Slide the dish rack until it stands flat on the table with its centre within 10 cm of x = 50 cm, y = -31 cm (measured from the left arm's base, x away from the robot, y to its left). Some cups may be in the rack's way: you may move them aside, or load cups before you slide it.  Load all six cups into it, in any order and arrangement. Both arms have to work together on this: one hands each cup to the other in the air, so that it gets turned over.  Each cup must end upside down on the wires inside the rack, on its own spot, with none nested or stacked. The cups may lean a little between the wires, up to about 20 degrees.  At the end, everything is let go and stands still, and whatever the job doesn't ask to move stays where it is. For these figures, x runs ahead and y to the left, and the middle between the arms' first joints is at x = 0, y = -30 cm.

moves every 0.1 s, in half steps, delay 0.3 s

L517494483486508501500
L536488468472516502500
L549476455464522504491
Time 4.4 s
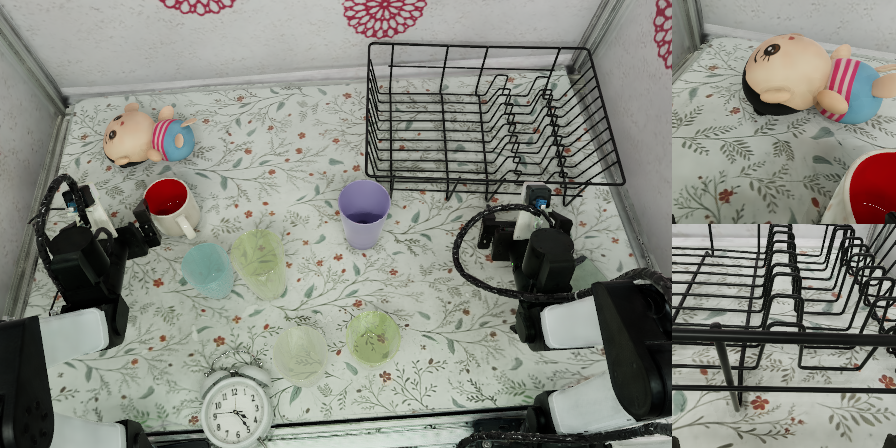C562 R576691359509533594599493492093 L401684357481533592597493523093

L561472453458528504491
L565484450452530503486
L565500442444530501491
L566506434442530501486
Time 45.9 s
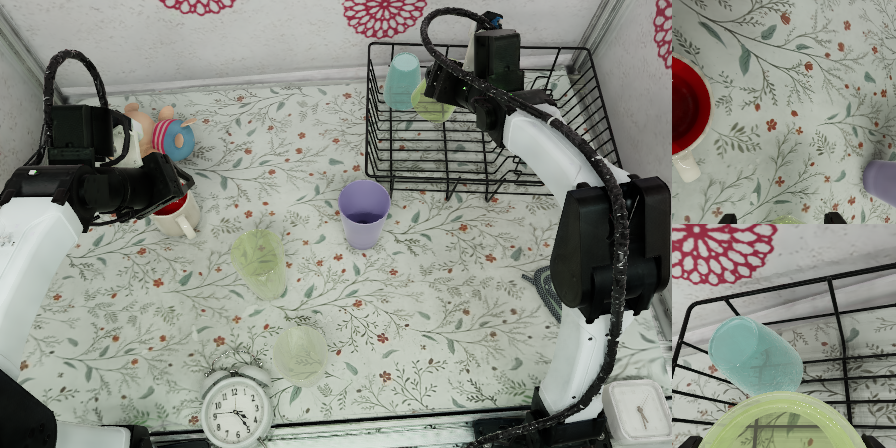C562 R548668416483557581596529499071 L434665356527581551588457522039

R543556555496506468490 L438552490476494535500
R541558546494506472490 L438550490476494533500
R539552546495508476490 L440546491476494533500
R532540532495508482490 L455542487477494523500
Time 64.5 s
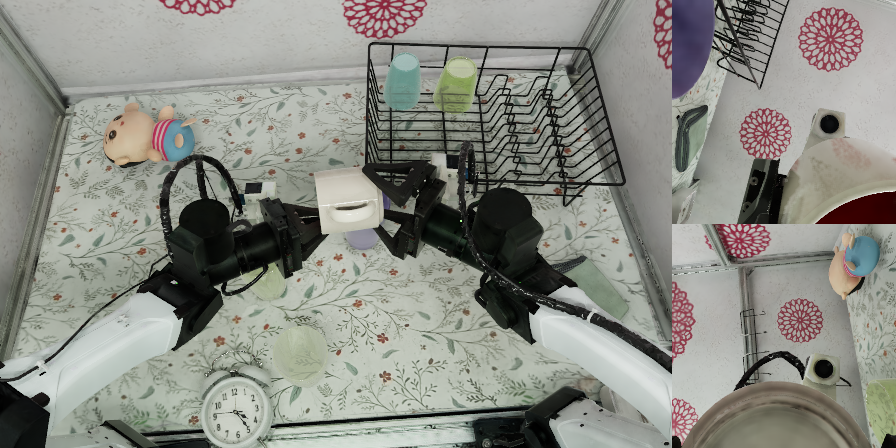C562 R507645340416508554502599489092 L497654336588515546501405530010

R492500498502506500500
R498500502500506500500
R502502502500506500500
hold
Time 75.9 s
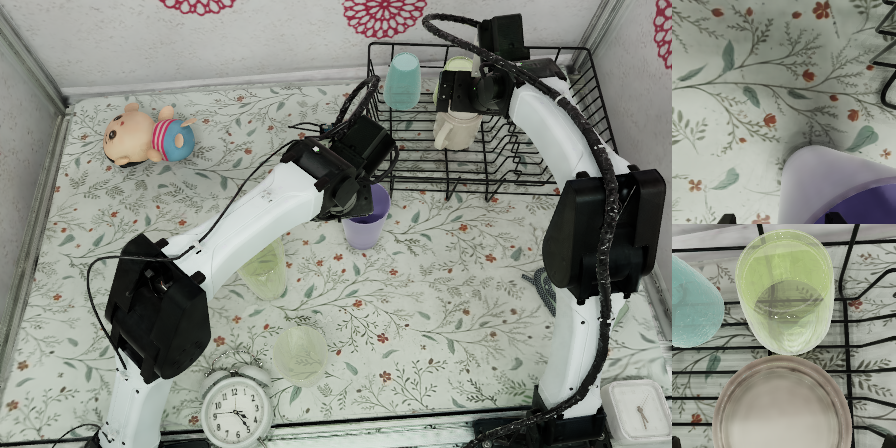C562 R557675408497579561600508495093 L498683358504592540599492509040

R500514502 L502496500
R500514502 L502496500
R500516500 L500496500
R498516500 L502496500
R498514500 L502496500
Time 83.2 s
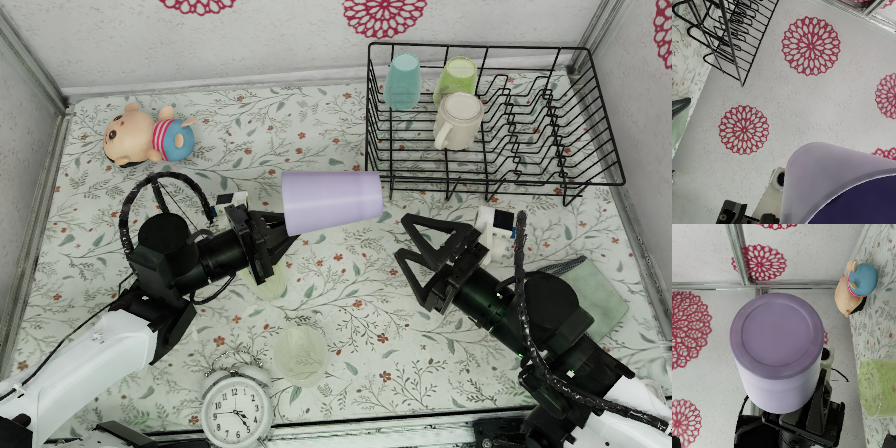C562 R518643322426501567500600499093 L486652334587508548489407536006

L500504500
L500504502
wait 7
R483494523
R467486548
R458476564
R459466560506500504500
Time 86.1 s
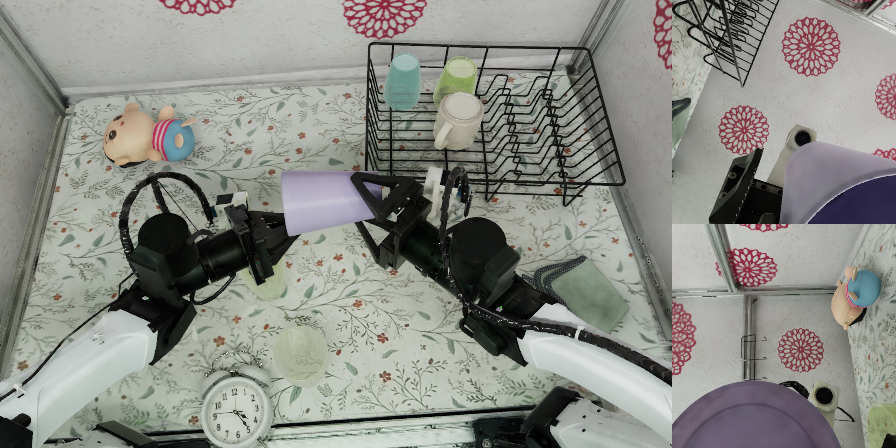C562 R504646338426505567503600496093 L486653335587509548489407536006

R500488504
R500494502
hold
hold
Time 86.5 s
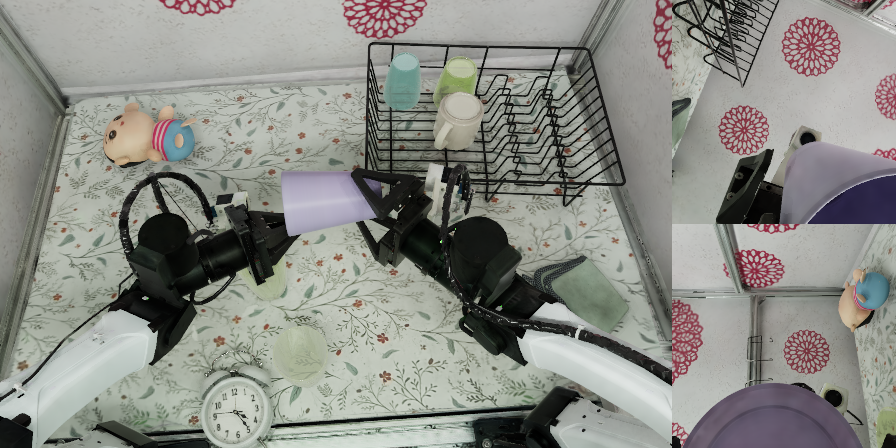C562 R504643339426502567501600498093 L486653335587509548489407536006

hold
R500502500498500500460
R500502500498500500460
R500502500498500500470
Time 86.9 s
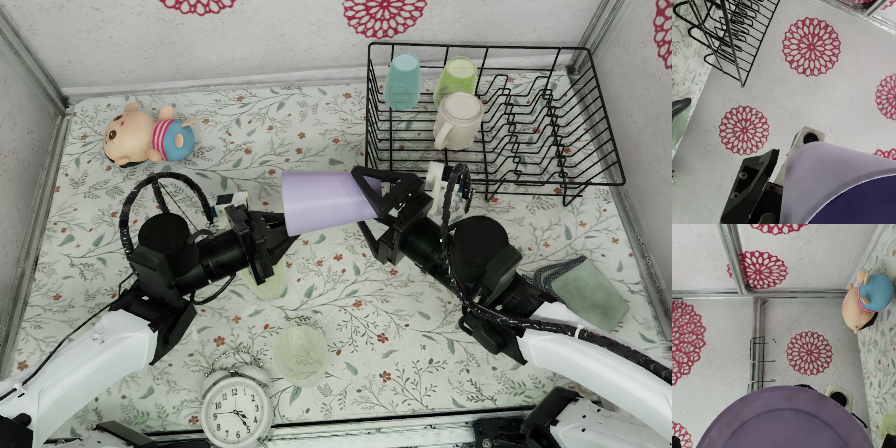C562 R504643339426502568501600498093 L486653335587509548489407536006

R500502500500500500478
R500502500500500500478
R500500500500500500478
L500500500502500500530
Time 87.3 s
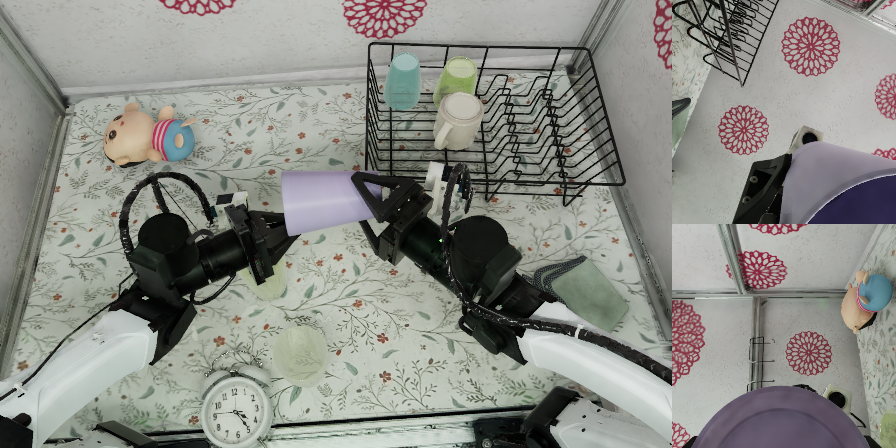C562 R504643339426502568501600498068 L486653335587508548489407536006

L500498500502500500530
L500500500502500500522
hold
hold
hold
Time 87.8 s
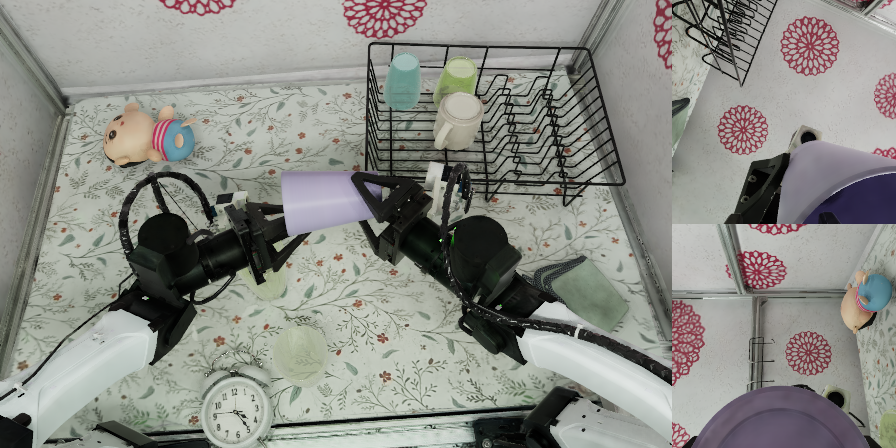C562 R504643339426502568501600498068 L486652335587508548489407536035

R516500505500500498490 L480502493500500506500
R531498510500500496490 L461502488499500510500
R541496526499500484490 L453502483499502522500
R544490539499498476490 L459504478498506530500
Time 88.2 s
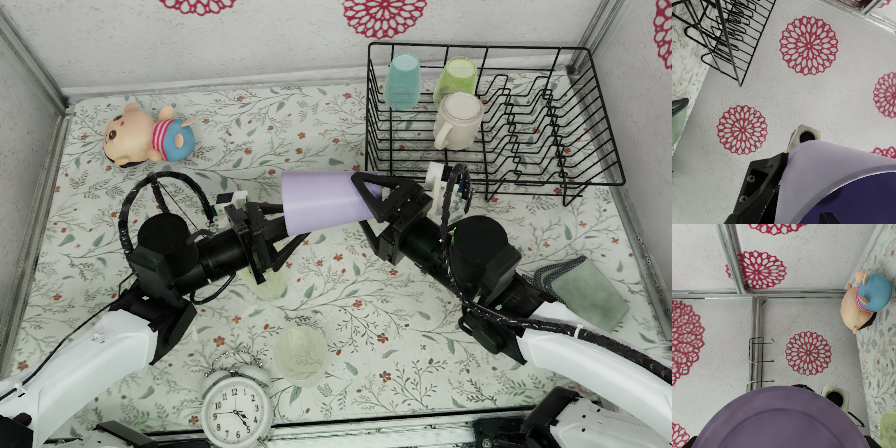C562 R504643339426502568501600498068 L486652335587508548489407535035

R537484552500496466490 L473514474494508540500
R531488558500494458490 L477524475491510546500
R526502564497492450490 L478536473487508549500
R526520568491492443490 L476542473487508551500
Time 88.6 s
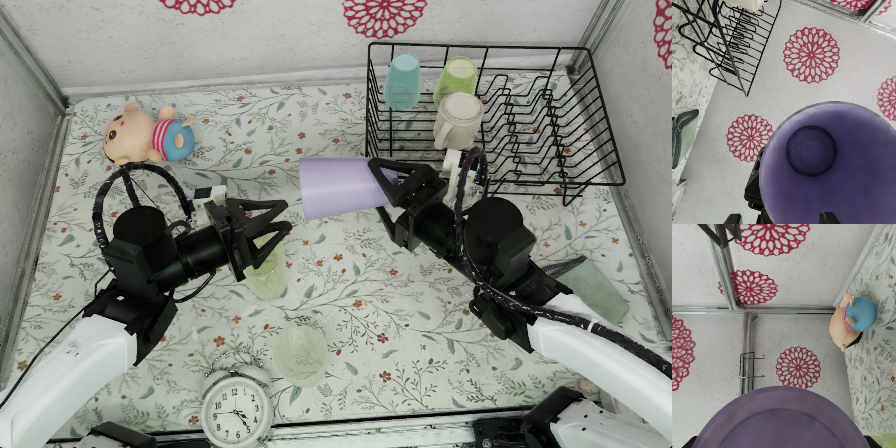C562 R512640347430507571509600499068 L479649335585515550498405531035

R518530541491492455490 L479542475486506541500
R520528541491492455490 L477540475488504541500
R524526543491494453490 L473540474487502545500
R522516541492494461490 L477534479490500537500
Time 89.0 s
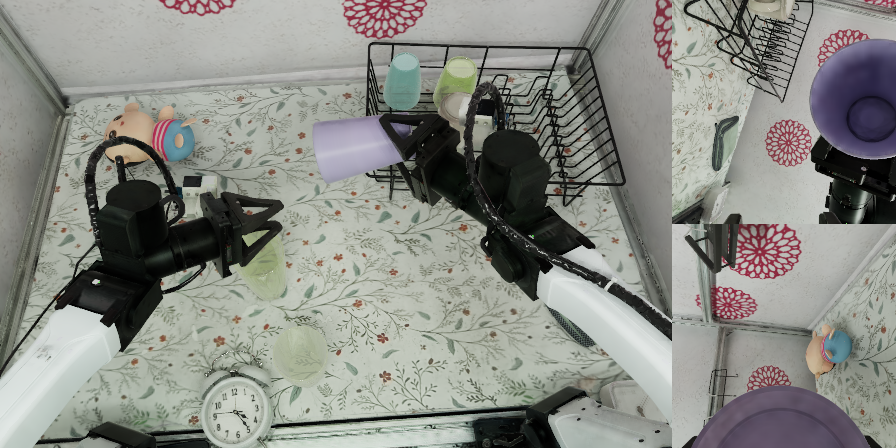C562 R516636360434521572531595500068 L477649334582532547519407531035

R529512546494496460490 L477532477490502539500
R533516548493496455490 L475540477489502543500
R526516542492498463490 L481536477488502537500
R529520548492498459490 L481534477490504541500
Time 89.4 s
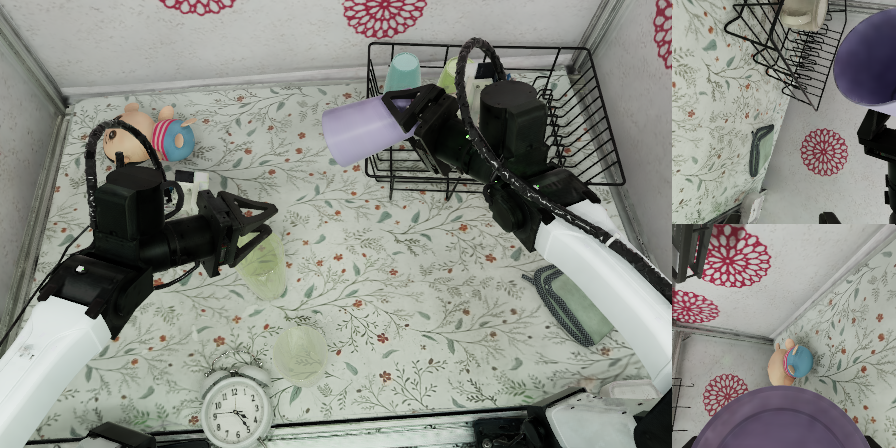C562 R519636368439534572548588500068 L473650333575546547534411532035

R533528550491500453490 L475538475489502545500
R536534568491502447490 L474538472489502551500
R540542572493504444490 L470536472489502553500
R536564566491504441490 L466538472489502557500
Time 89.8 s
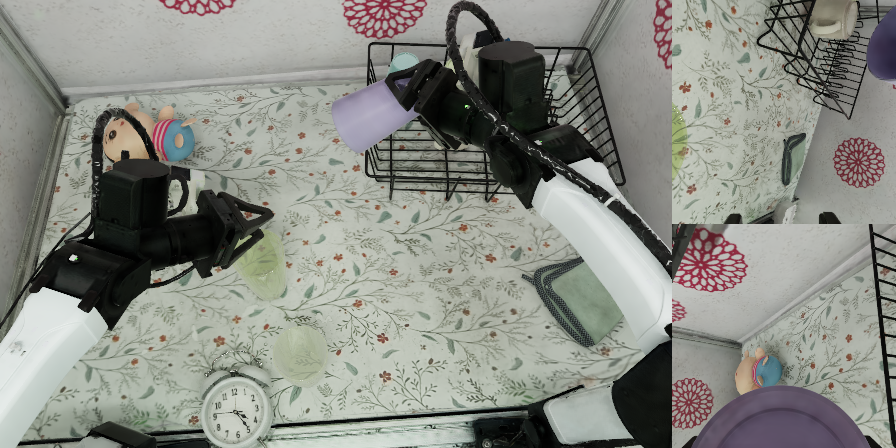C562 R522635378445545571563577500068 L472652332567559546549419532035

R534576562491504439490 L462540472487502559500
R531582560491504441490 L460540470487502559500
R527582558491504441490 L458540468489502557500
R522560535493504455490 L462536470489500545500
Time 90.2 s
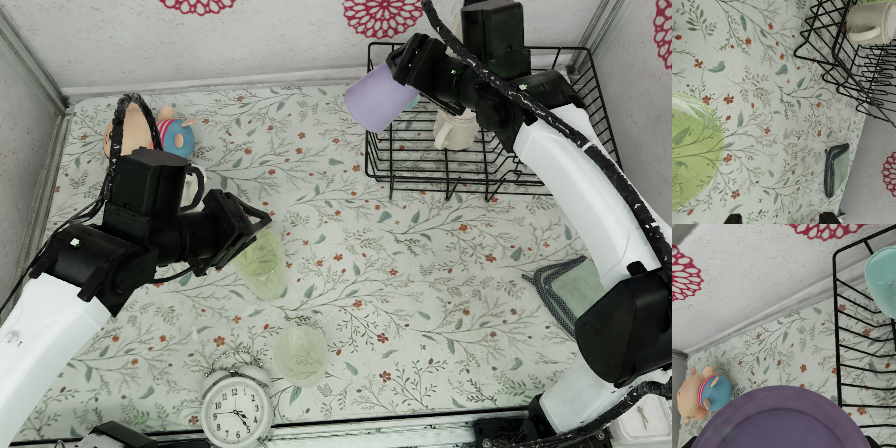C562 R525639391460557572581558499068 L470653331552572545567432531035

R518560533495504456490 L462534470489500545505
R516562535495504454490 L459530474489500549505
R514548531498504464490 L467524476490500541500
R516564533496504462490 L463524476489500543500
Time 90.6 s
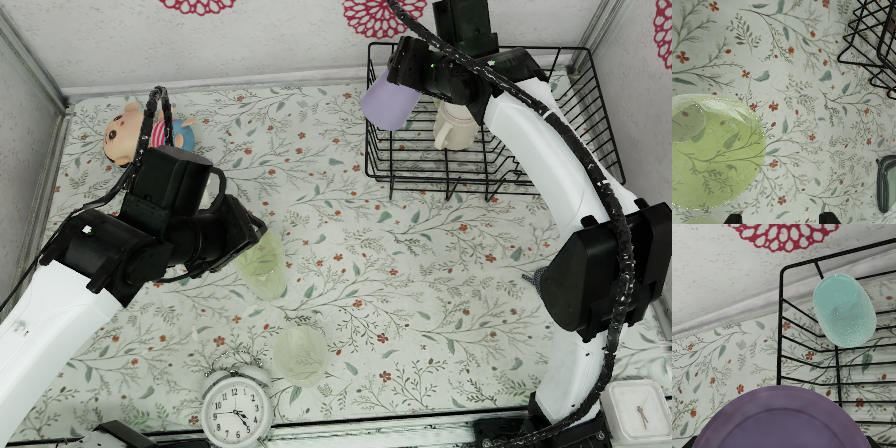C562 R528650400476566571593537497068 L467655329537582544580448530037

R520576529494504462490 L458526472489500547500
R518560527496504468490 L464524472490500541500
R516568527496504470490 L462522472489500543500
R513564523497504474490 L457522474491498544500
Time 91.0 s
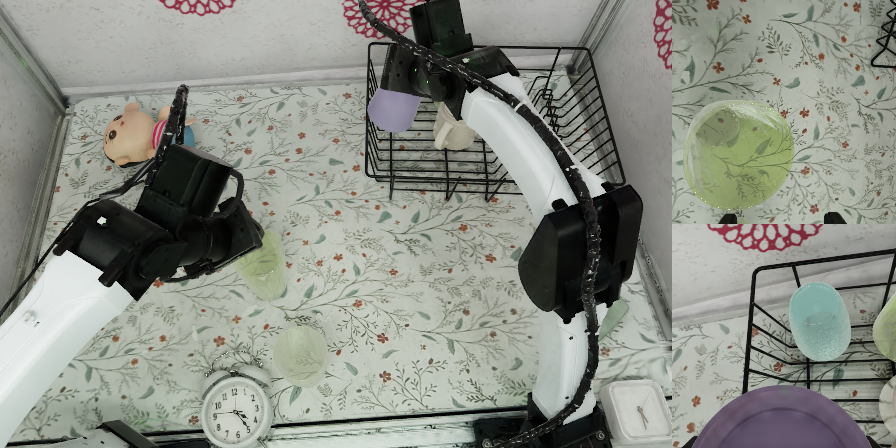C562 R528658407488569572598520497068 L465656329523587543588462529039

R511558525499504476490 L459520476491498544500
R509552523501504482490 L459518474492498540500
R509544517503504488490 L461516476490498535500
R509534513502504494490 L463514476492498532500
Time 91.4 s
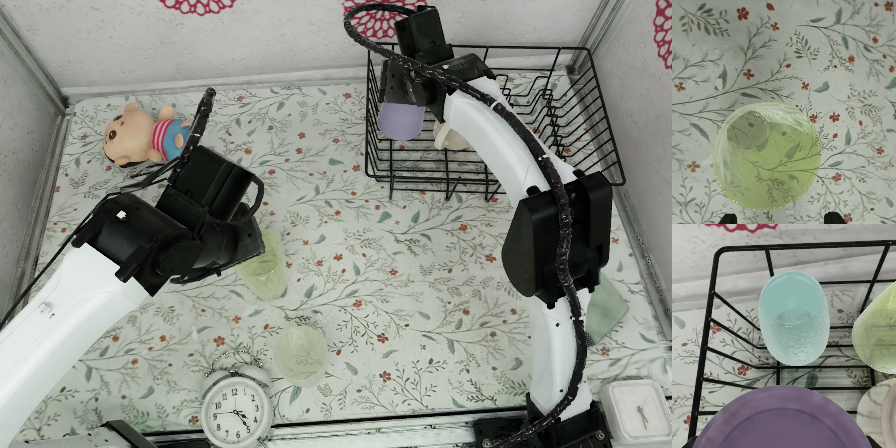C562 R529669410498572570600506496068 L464657327511590543593476528039

R508532508502504496490 L465514478492498530500
R508540504 L467514476490498527500
R508546500496504496490 L469514478491498525500
R510550499494504496490 L471512478491498524500
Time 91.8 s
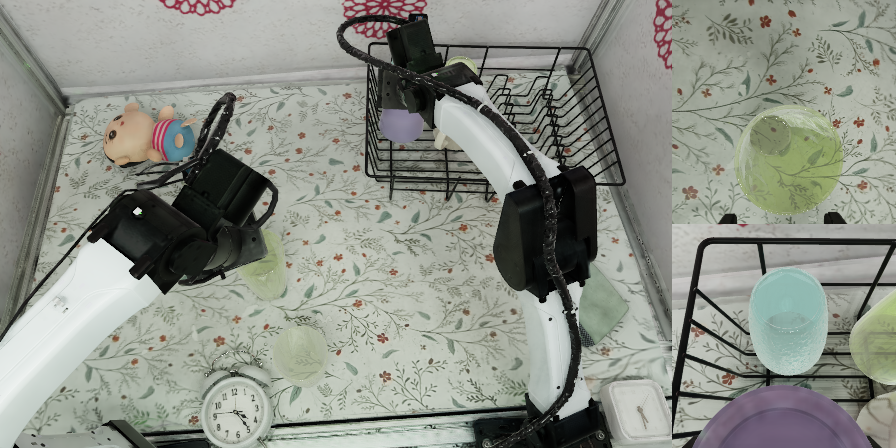C562 R529672413501570572600502496068 L462658327502590543595485528039

R510550499494504496490 L471512476491500524500
R508550498494502496490 L471510476491500522500
R508542498494502496490 L471510478491498520500
R508538496494502496490 L473510478491498518500
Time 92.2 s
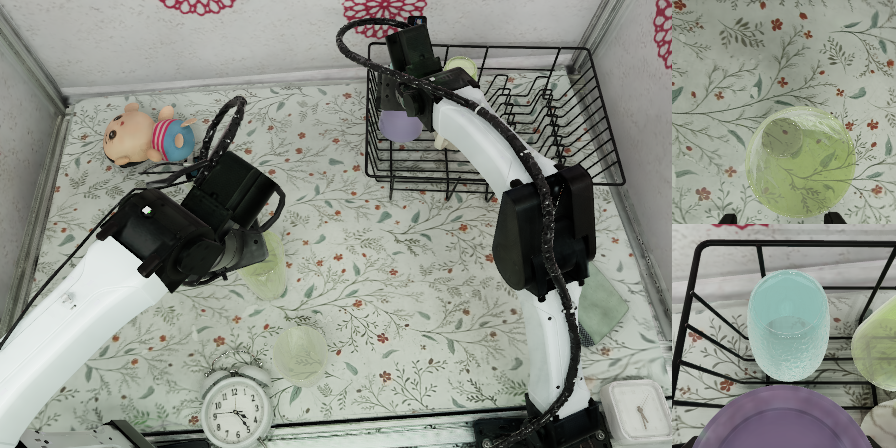C562 R529674414501569572600502496068 L461658327497591542595490528039

R508532494494504496490 L475512479491498518500
R508530492494504496490 L475512479491498516500
R510530493494504498490 L477510481493498514500
R510530493494504498490 L483508485493498510500
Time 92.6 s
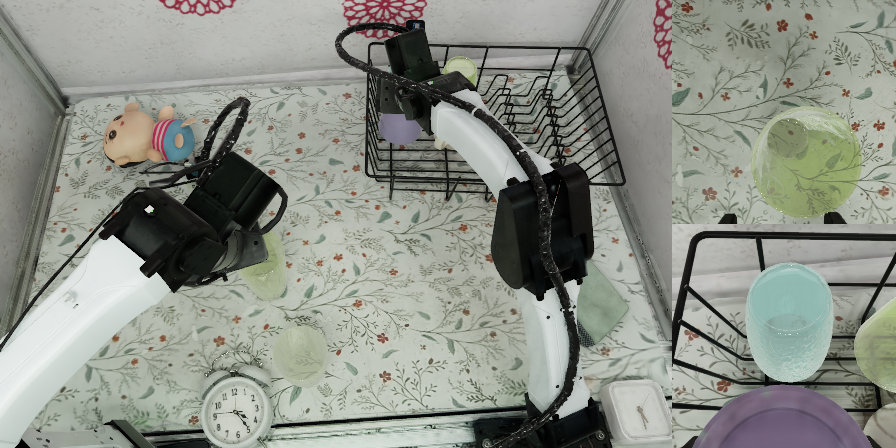C562 R529676414502569573600501497068 L460659326495591542596493528039

R508528492494502498490 L489506489496500506500
R504518496 L494504494
R502510498 L498504498
R502510496
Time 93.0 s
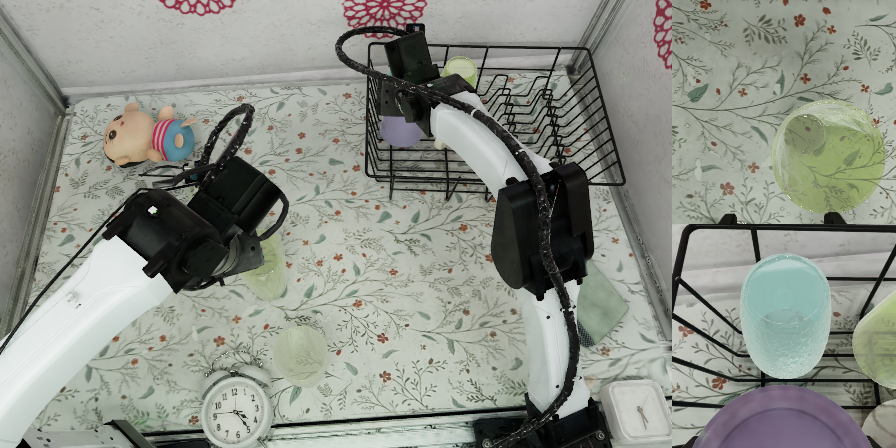C562 R530679413503570571600500496068 L458659324490591540596499528039

R502510496
R500510496
R500510496
R500508496
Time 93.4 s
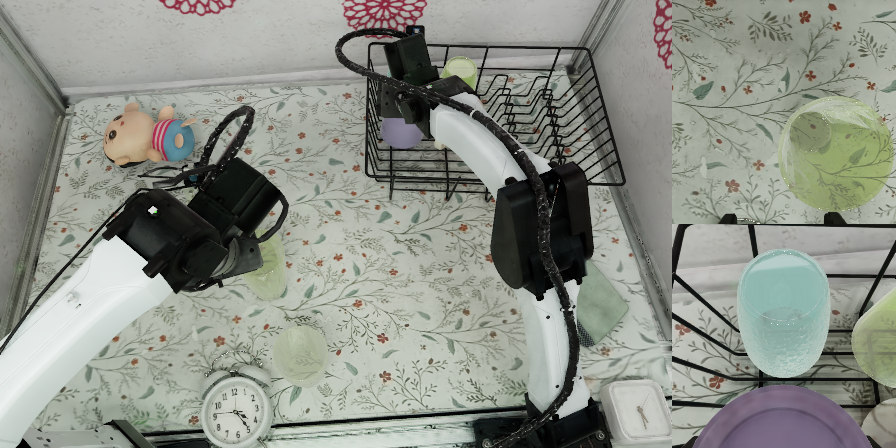C562 R530679414503569572600500496068 L458659324489591539596499528039

R500508496
R500508496
R500508496
R500508496
R500508496
R500508496
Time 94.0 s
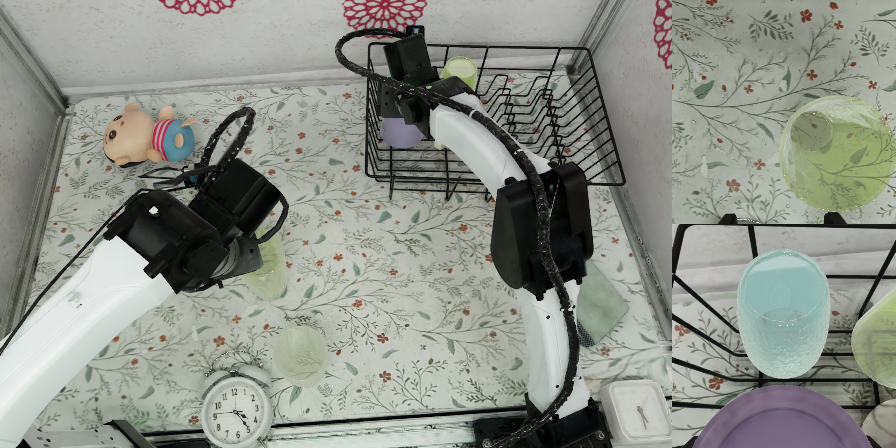C562 R530679414503569572600500496068 L458660324489591539596500528039

R500508496
R500508496
R500508496
R500508496
R500508496
R500504496496500500515 L495526512
R500502496496500500515 L493550524
R500500496496500500513 L494558528
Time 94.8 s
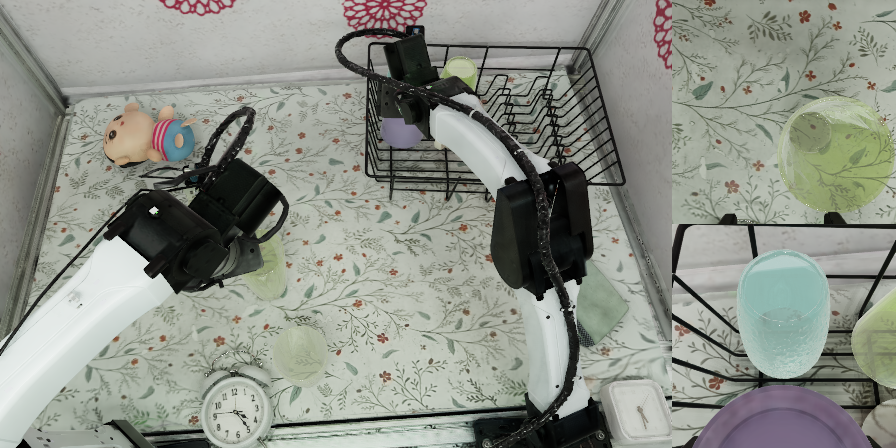C562 R530679414503569572600500496068 L458660324489591539596499528039

R496462500 L496552534
R494426504512500505500 L504542534504500496500
R492406506516500505500 L504542532
R492396508518500505500 L504538528
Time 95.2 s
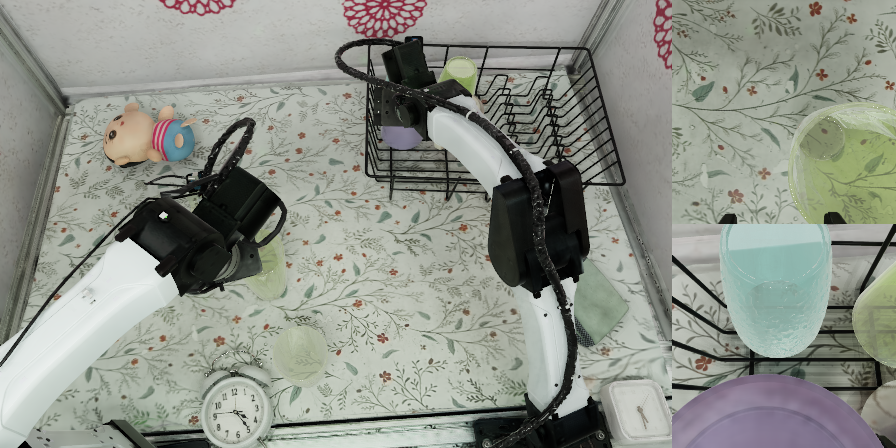C562 R531685411505575566600497495082 L456668326488592538596501528039

R493390510520498505500 L505532524
R493390512522498507500 L503526520
R491390510522498507500 L503522518
R491386510524498507500 L501522516
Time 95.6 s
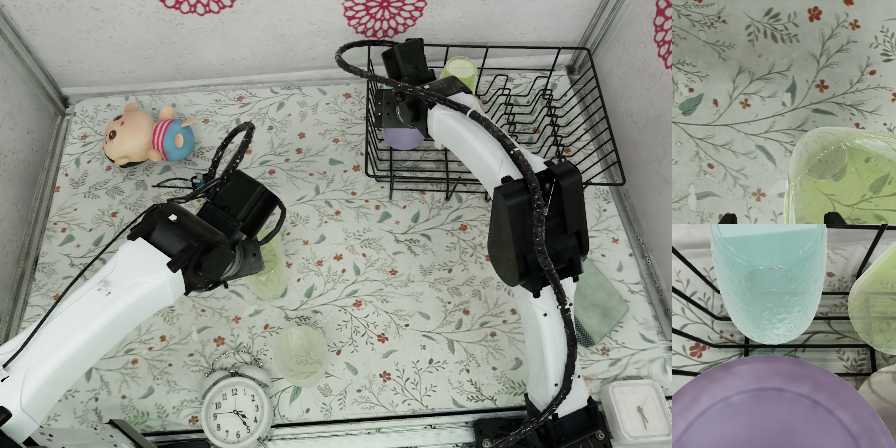C562 R531684409506577564600496495082 L456674329488591539596501528039

R491380512524498507500 L501522516
R491376512526498507500 L501524514
R491376514526500507500 L501520512
R491384514526500507500 L502514508
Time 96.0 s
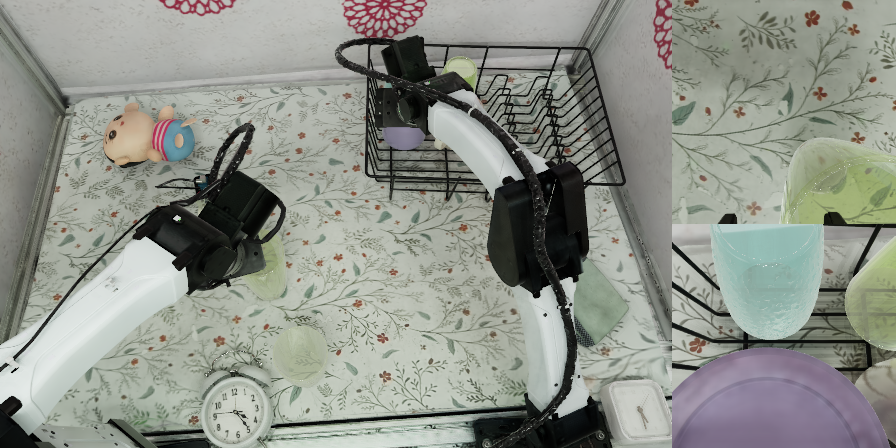C562 R532683408507578562600495495082 L456677331489591540596500528039

R491390514526500507500 L500508506
R493396514526500507500 L500506506
R495396514526500507500 L500508504
R495396516526500507500 L500508504
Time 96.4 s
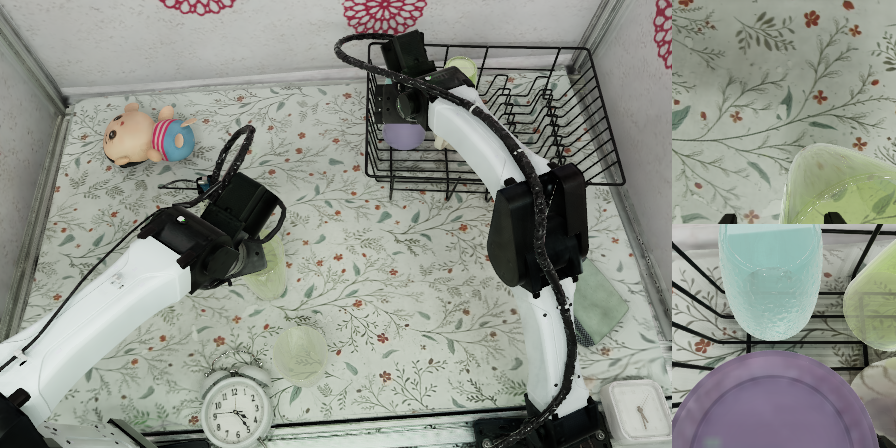C562 R531681408507578562600496495082 L456678332489591540596500528039

R495402514526500507500 L500506502
R497420514522500505500 L500504502
R497454510514500503500
R500490508
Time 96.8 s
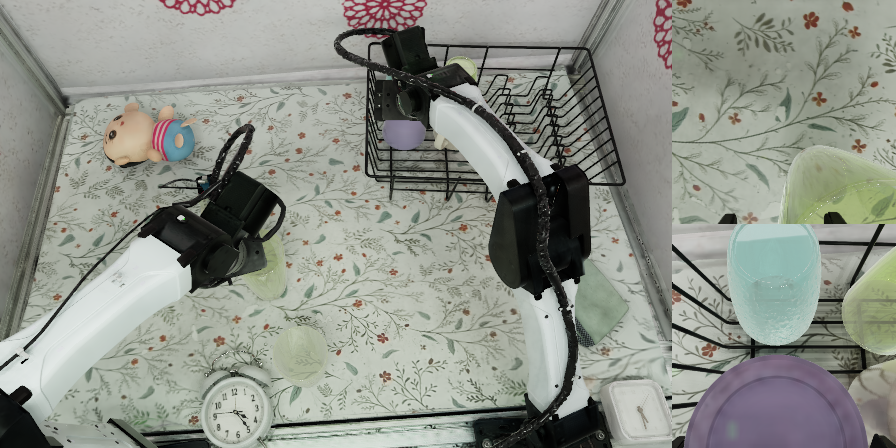C562 R530674409505575566600498495082 L456679332489591539596500528039

R500516506
R502522502
R500522502
R500522500
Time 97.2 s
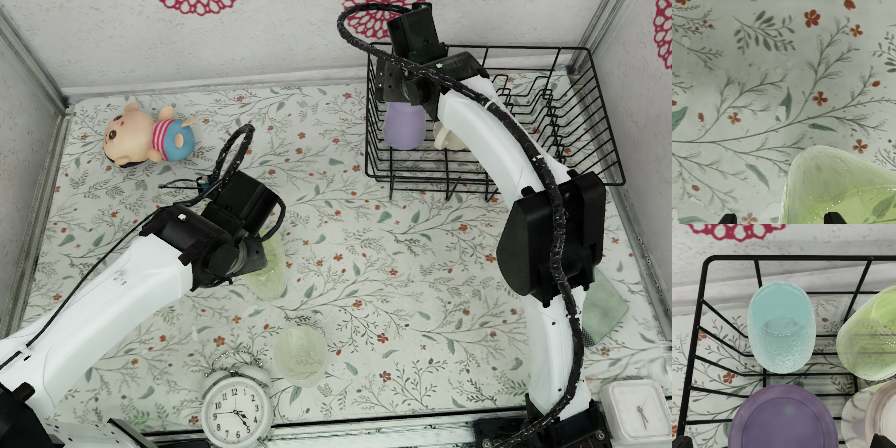C562 R530665410503569572600501494082 L456679332489592539596499528039

R500522500
R500522500
R500522500
R500522500
R500520500
R500512498
R500506498
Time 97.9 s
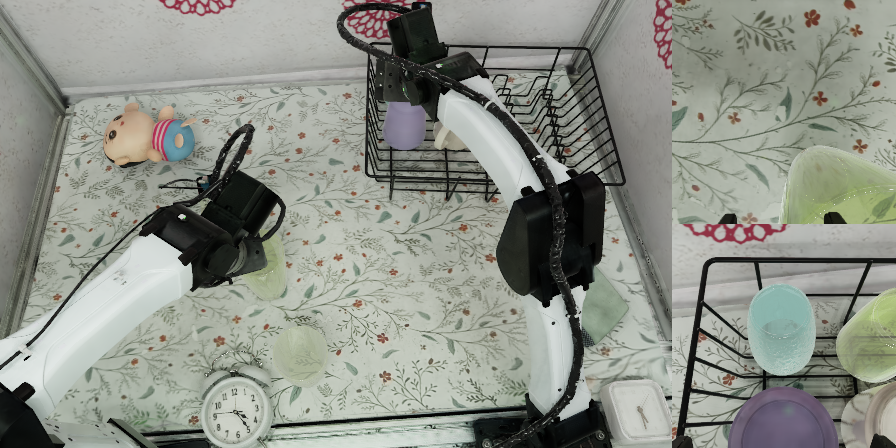C562 R530666411504570572600500495082 L456679332489592539596500528039

hold
hold
hold
L500500500500500500460
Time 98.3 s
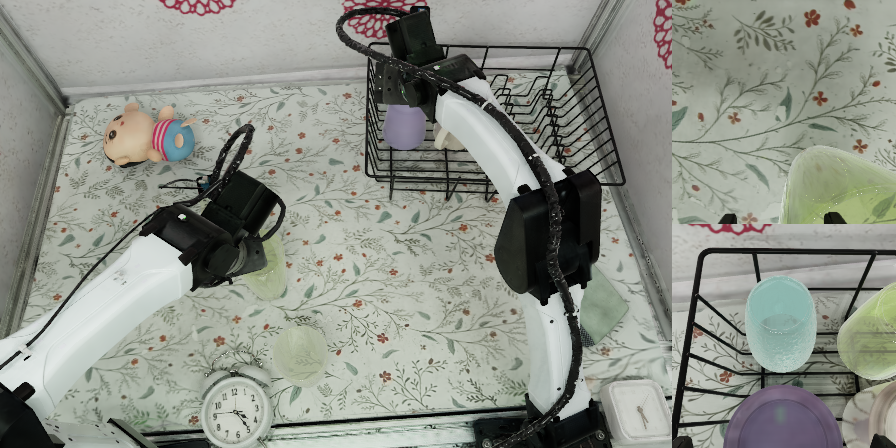C562 R530667411504570571600500495082 L456679332489592539596500528039

L500500500500500500460
L500500500500500500482
L498500496500500500493
L498498498500500500493
L498498498500500500493
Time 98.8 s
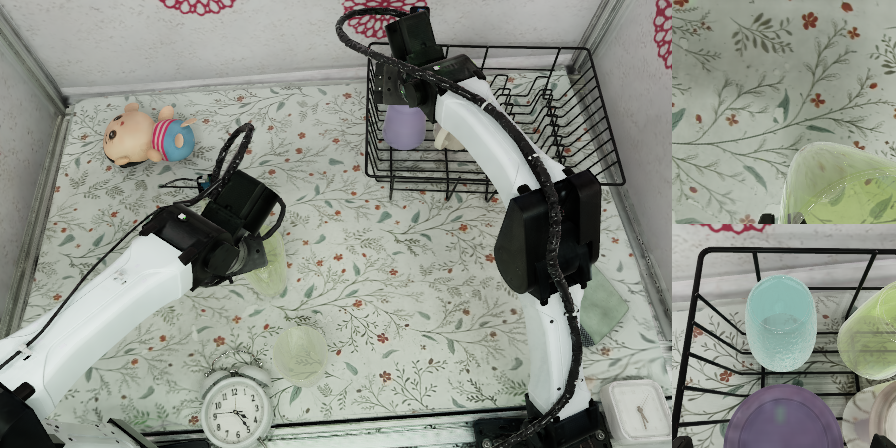C562 R530667411504570571600500495082 L456679333489591539596499528007

R497488474499498514511 L498474498500500496493
R495476448496496528511 L500448498501500490493
R490454423498494542507 L500432498501500478493
R478404423507494556500 L506420500504498466493
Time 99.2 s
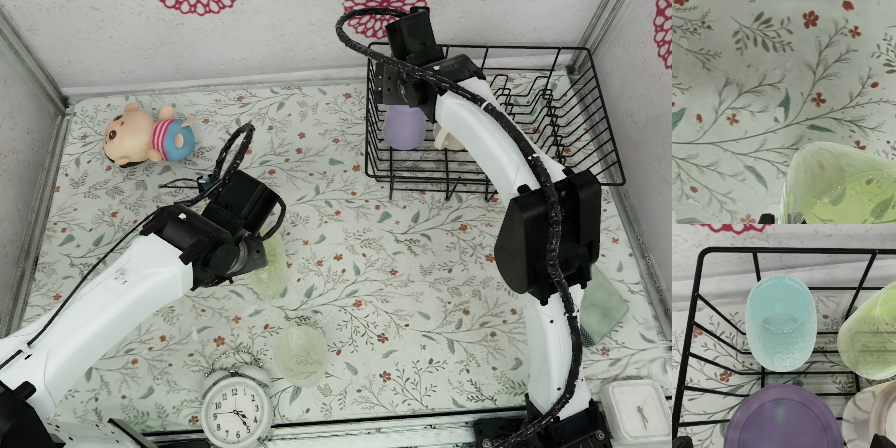C562 R530669410504571570600500495086 L456679333489592539596499528007

R474378426514494565500 L512424501505498454493
R474380430514494567500 L518432499505500448493
R481416455511496551500 L522450499504502458493
R479430453507496550500 L532454502507502456493
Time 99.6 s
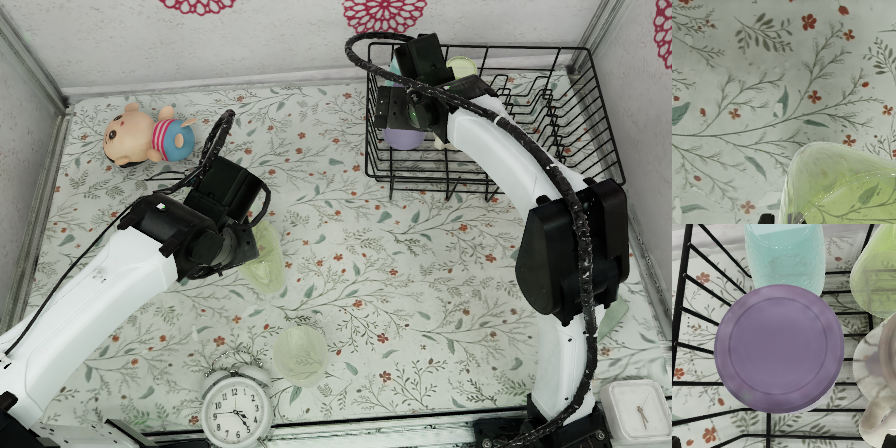C562 R529668396491576565599515496092 L454672332498593537594489531007

R477436445503494552500 L540454502507502450493
R485444451504494542500 L534458506508502458493
R485424447507494546500 L540458508511500453493
R481414443509494553500 L548464507509500448493
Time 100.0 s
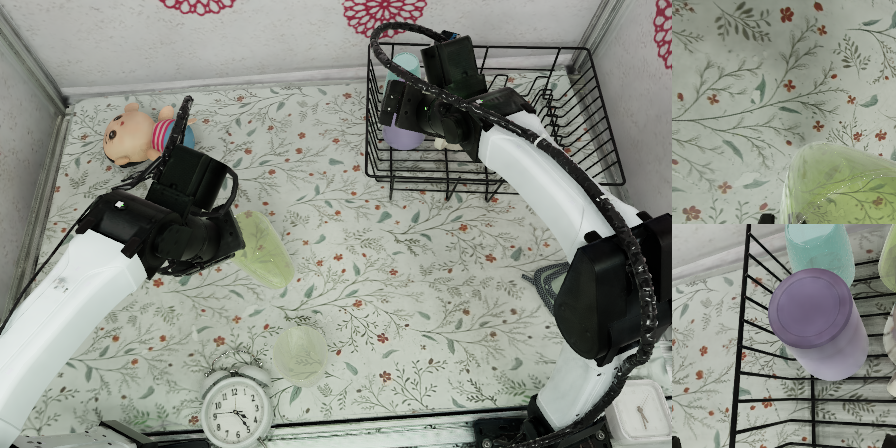C562 R528662386475572565593536497092 L455668332515592535590473533007

R485430453505494544500 L542470506509500454493
R483428445505494546500 L546464509509498450493
R479426441507494550500 L553456511511498445493
R481438419505492556500 L559454511512498437493
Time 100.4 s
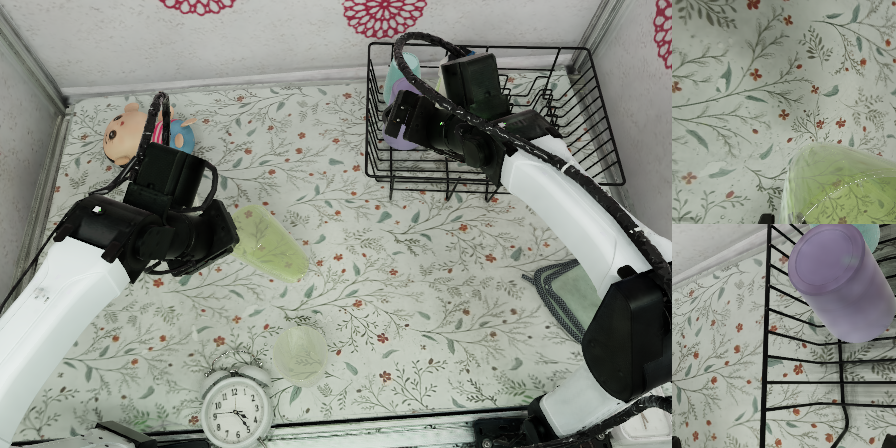C562 R527657377462567564585552496092 L458666332530588536584458535007

R479430413504492562500 L561450512512498433493
R477428413506490564500 L565444514512498431493
R475432414506490564500 L565438516512498429493
R479442443507490548500 L555440515513502443493
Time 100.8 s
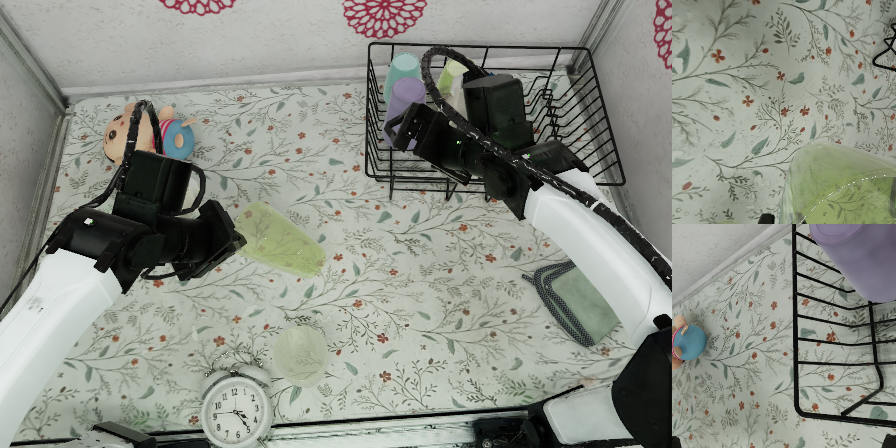C562 R526654365449559563573568495092 L462666331546581537572441538007

R479446441507490548500 L553436515515502443493
R478448435509490551500 L555434513516502439493
R483456443508492543500 L547438511517502449493
R482448435507490546500 L547434511517502445493
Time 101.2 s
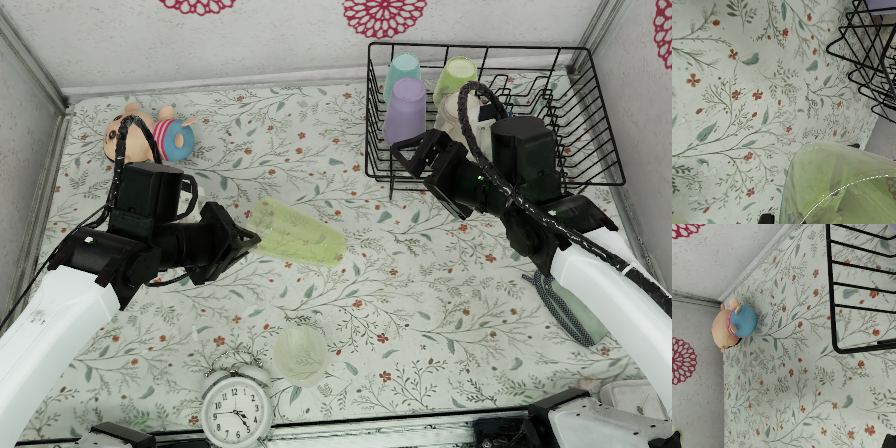C562 R524650354436546562555583496092 L468664332562568539555427541007

R478440433511490551500 L549424513519502441493
R479454441508490541500 L544428509519504449493
R481450439508490541500 L544426509519504449493
R483444447510490541500 L544420509521504449493
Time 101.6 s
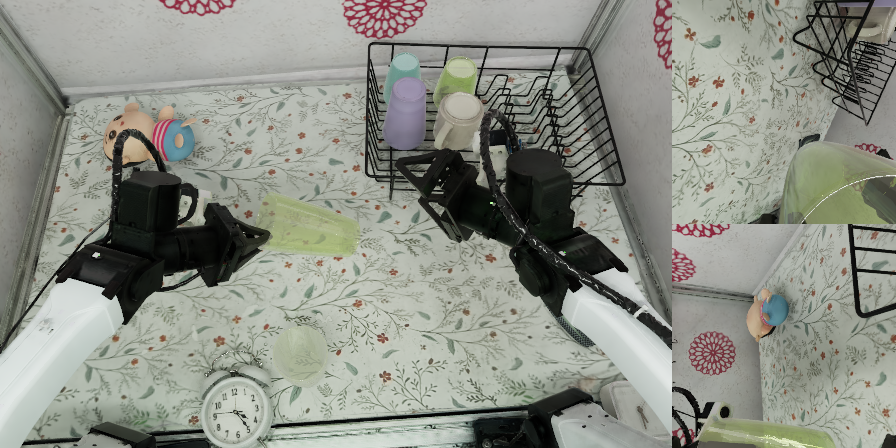C562 R524650344429534561539592494092 L472664333573555541537418543007

R485456439508490541500 L544424505521506451493
R487458455508490533500 L536428500520506461493
R488454463508492529500 L534424500520508463493
R490456467511492525500 L532430498520508467493
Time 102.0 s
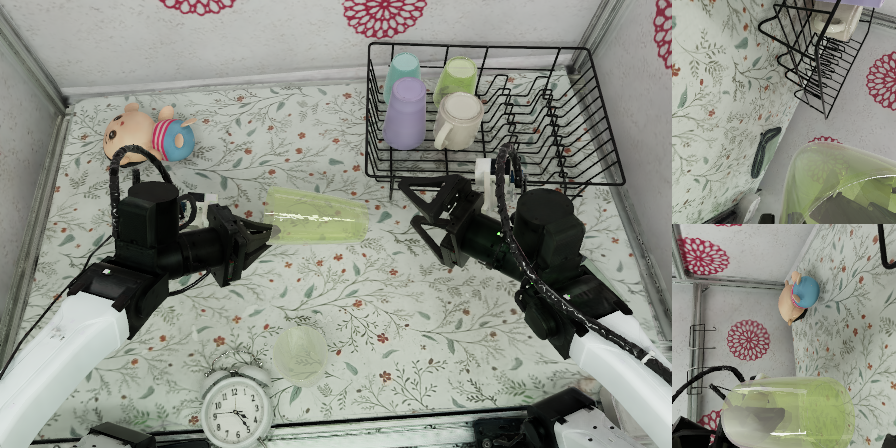C562 R522649335423522560523597494092 L475663335579542545520413545007

R490464463509492523500 L530436496520508469493
R494464468509494521500 L530444494518508471493
R494464474509496521500 L528446494518510473493
R495466476509496519500 L526448496517510475493
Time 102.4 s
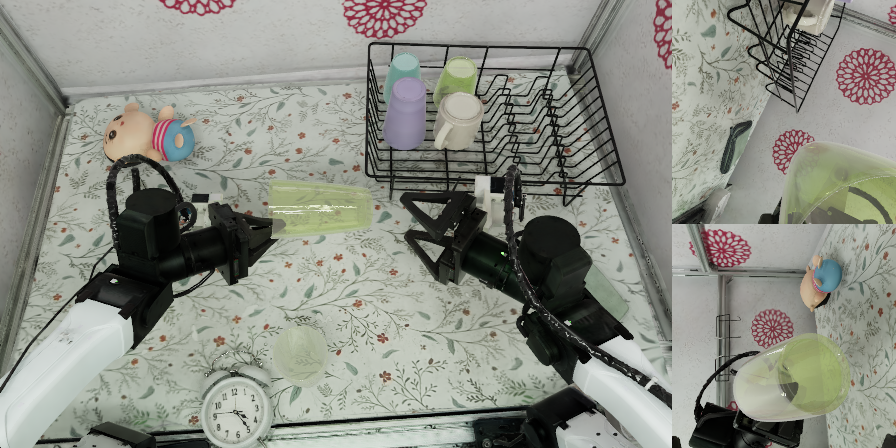C562 R521648330420514558513599494092 L477659335582532547510411544007

R497470478509498517500 L524450495517508477493
R499468478509498517500 L524450493517508477493
R499468484509498515500 L522452493517508481493
R501470490509498511500 L518454495517508483493
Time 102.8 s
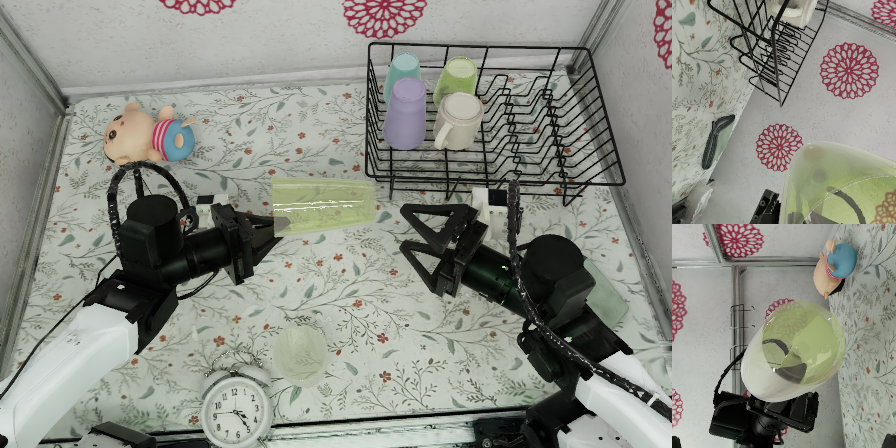C562 R520647326418509557507600494092 L479658336584525548503410543007

R500470496510500509500 L516454495517508487493
R500472496510500507500 L514458493517508489493
R500474496510498507500 L515460491515508489493
R500476494508498506500 L512464493515508491493
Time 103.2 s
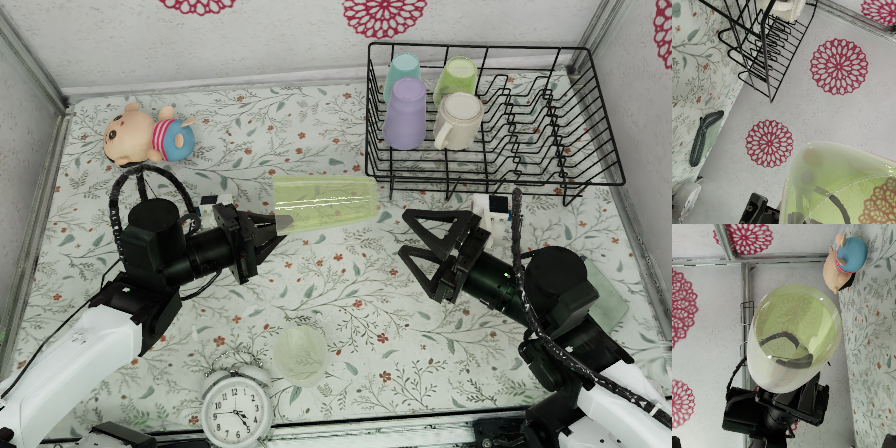C562 R520646325418506557503600495092 L480657336585522548499409542007

R500480496508498504500 L508470494512506493493
R498486494504498502500 L504478496510504495493
R498492496 L502486498508502498493
R498496498 L500492500
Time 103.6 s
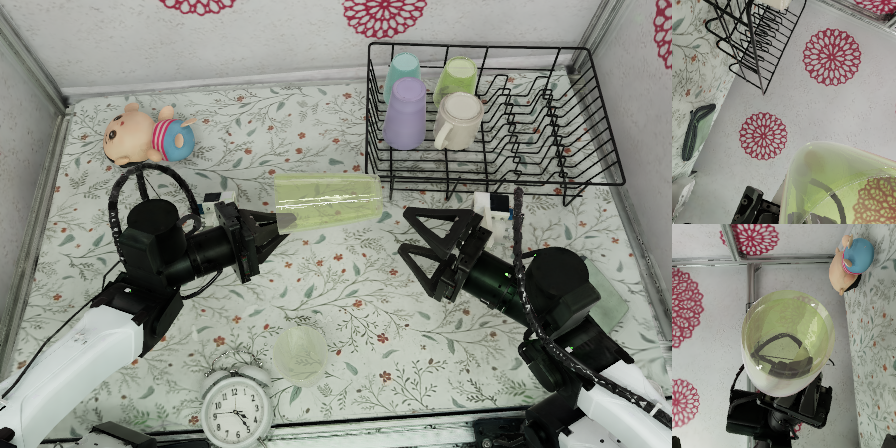C562 R520644325418503557501600497092 L482654335587517546497408539007

hold
hold
hold
hold
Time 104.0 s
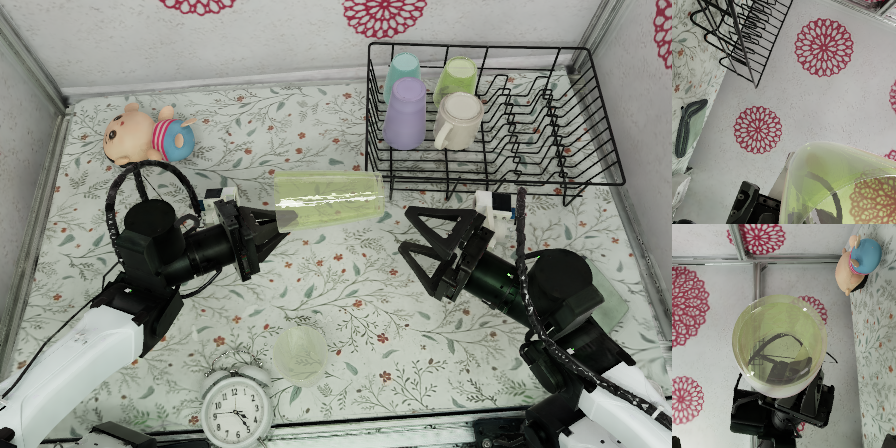C562 R520643324418502557501600498092 L482652335588515546496407537007

hold
hold
hold
hold
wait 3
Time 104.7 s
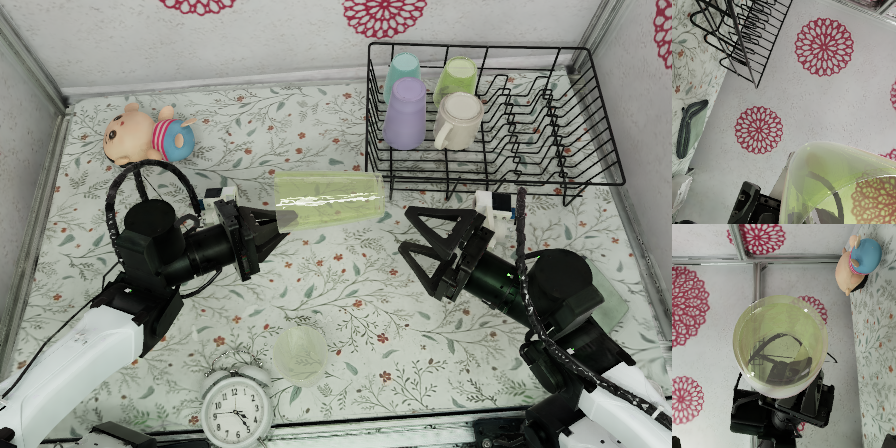C562 R520643324418502557501600498092 L482652335588515546497407536007

hold
hold
hold
hold
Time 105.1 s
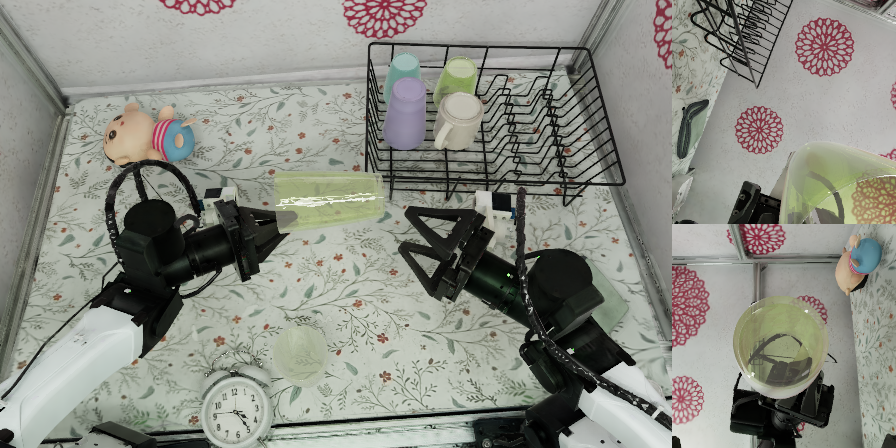C562 R520643324418502557501600498092 L482653335588515546497407536007

hold
hold
hold
hold
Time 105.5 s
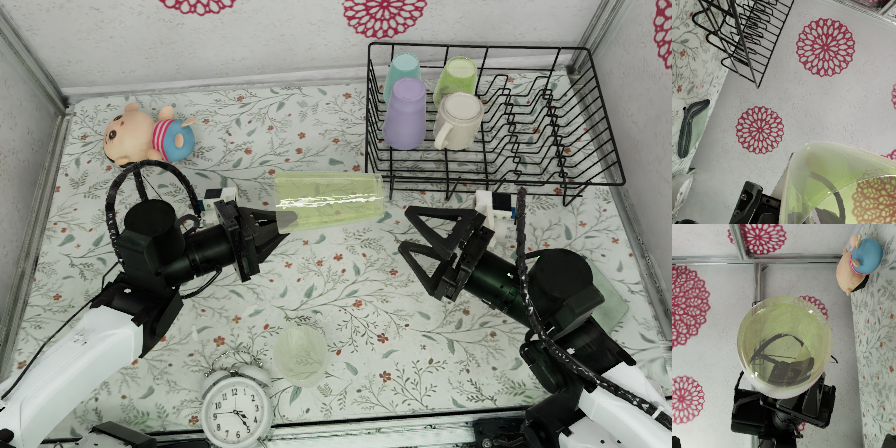C562 R520643324418502557501600498092 L482653335588515546497407536007

hold
R483496523
R465490546
R456484562
R455490557
R461486544508504504500
